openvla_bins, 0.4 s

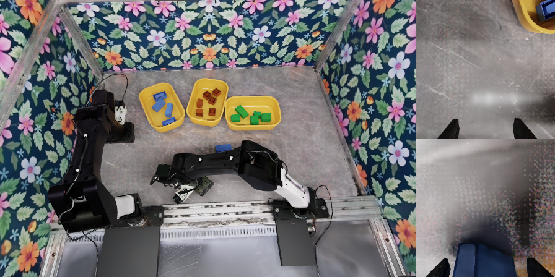R -23 167 906, 26 24 93, -68 -64 36, 70. L -306 -3 838, 0 23 97, 100 -4 1, 50. Camera 896, -1 -48 -88

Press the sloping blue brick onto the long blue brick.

128 128 128 128 128 127 28 128 128 128 128 128 128 139
